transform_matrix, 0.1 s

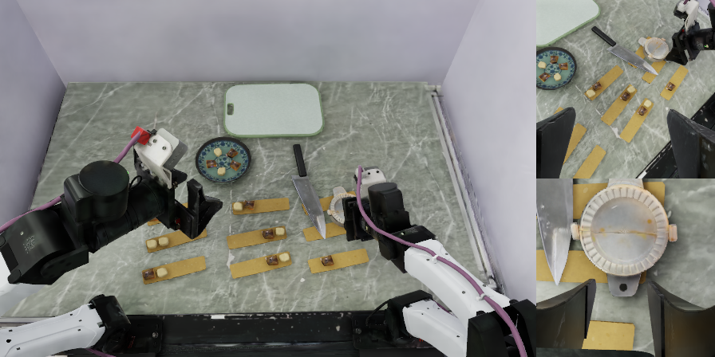R 246 -239 53, 68 16 -71, 22 -98 0, 49. L 168 99 351, 67 -67 -32, -67 -73 13, 88. Camera -179 6 955, 52 -3 -85, -2 -100 3
right matrix: 0.697 0.221 0.682 0.246 0.157 -0.975 0.155 -0.239 0.699 -0.001 -0.715 0.053; gripper: 0.049
left matrix: 0.326 -0.671 0.666 0.168 -0.126 -0.729 -0.672 0.099 0.937 0.135 -0.322 0.351; gripper: 0.088

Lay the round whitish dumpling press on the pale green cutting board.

right matrix: 0.699 0.220 0.681 0.243 0.155 -0.975 0.156 -0.239 0.698 -0.003 -0.716 0.042
